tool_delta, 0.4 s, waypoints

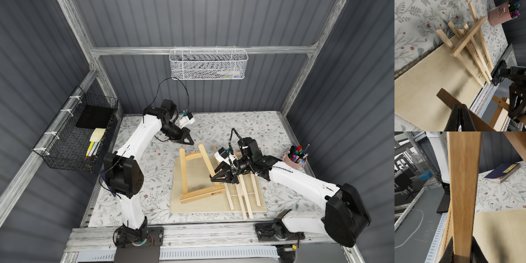R 62 656 298, -93 26 -27, -16 38 91, 14. L -34 648 467, 68 73 -4, 62 -60 -50, 0. Camera 876, -1 77 64, 100 1 0

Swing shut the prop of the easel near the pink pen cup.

R500501501500499499486 L462507529497497497500
